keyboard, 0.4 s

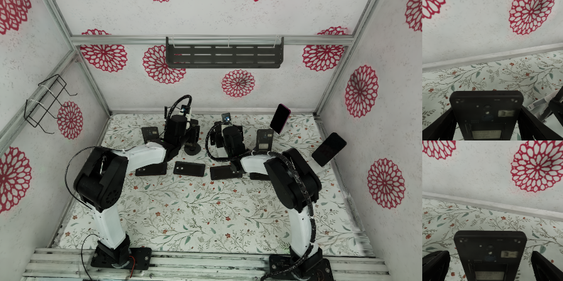R 37 724 650, -20 29 94, 98 -1 21, 92. L -108 704 651, 21 44 88, 97 3 -24, 70. Camera 867, -2 78 63, 100 2 0

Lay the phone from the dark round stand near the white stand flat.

L> r1 w1 x41
